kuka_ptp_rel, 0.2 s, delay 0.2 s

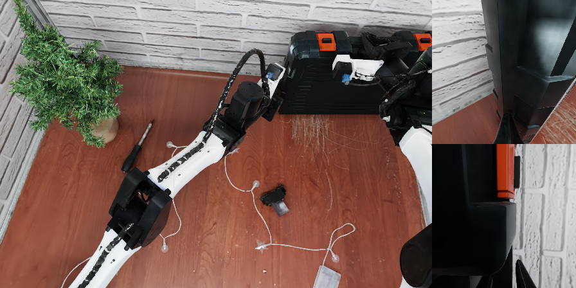R joints -5 128 110 11 -26 -92, 665 -285 271, 92 36 -12, 13 1 99, 24. L joints -34 157 135 7 0 0, 624 -111 121, 80 -54 -26, -56 -83 0, 0. Camera 150 3 757, 41 5 -91, 11 -99 0

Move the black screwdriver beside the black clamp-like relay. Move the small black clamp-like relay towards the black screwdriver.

R: PTP_REL {A1 -1.18, A2 -5.22, A3 -7.65, A4 1.86, A5 -1.19, A6 -0.29}
R: GRIP(40.0)
L: PTP_REL {A1 0.72, A2 -6.76, A3 -12.57, A4 5.02, A5 1.52, A6 0.03}
